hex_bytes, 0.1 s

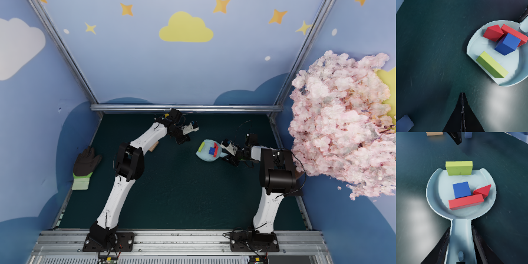R 160 869 497, -68 67 32, 46 4 89, 32. L -45 846 594, 53 83 18, 33 -1 -94, 0. Camera 894, 1 79 61, 100 -1 0

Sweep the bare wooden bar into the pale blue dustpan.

8497C28738068A8802FFF7757D87A47EF7F680AFFF
